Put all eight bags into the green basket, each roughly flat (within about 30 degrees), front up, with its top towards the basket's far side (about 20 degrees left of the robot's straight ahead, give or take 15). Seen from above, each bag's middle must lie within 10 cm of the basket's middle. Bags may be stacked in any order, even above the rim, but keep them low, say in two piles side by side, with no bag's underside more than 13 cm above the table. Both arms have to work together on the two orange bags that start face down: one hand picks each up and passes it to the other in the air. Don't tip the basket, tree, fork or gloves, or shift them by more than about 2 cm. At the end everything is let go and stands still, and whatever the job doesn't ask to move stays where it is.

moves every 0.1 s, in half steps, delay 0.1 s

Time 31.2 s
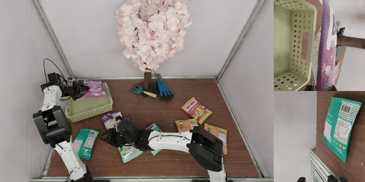C549 R454686333413546516546589499040 L427675408567552553542415531020

R479516507494512506500 L480514509494494501490
R482512508496512505500 L480514509496496500490
R481512506496512505500 L482514508496496502490
R477512504494510506500 L482514508
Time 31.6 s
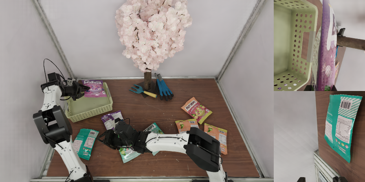C549 R452687332413545518545589493040 L427675408567553553542415532020

R476514502496510505500 L482514508
R482516505497508504500 L483514507
R489514509501506502500 L489510506
R491512509 L496504502
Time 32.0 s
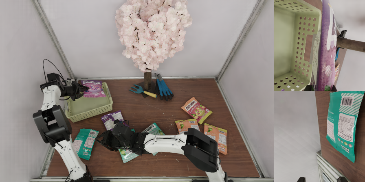C549 R450687331413545519544589488040 L425677409565554553542416534020

R492510511
R492510511 L503496501
R492512511 L503496501
R493510508
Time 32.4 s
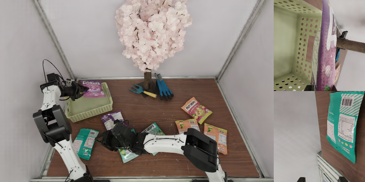C549 R450687332413545520543589488040 L424677409565554553542416534020

R496508505
R497500504
R498496501
hold
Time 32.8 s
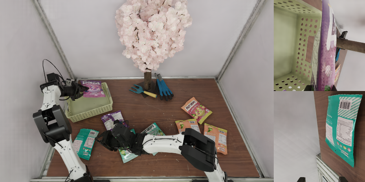C549 R449689333413544521543590488040 L424677409565554553542416534020

hold
hold
hold
R497512499 L499512498498498496490
R494524501 L498524496496494493490
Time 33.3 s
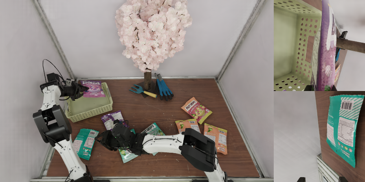C549 R449688333413544521542590489040 L424677409565554553542416534020

R489548504498500496500 L500548496494494489490
R483568507 L502568495491492489490
R482576508497500495500 L500572500497494490490
R481574506 L498572505501496493490
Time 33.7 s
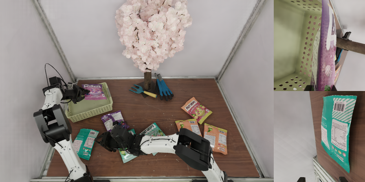C549 R447698334414546521545589488040 L425686408566555552538416540020

R482568508499500498500 L500576509
R480562509500502500500 L503582510
R483562507 L504584507
R487564505 L506580506
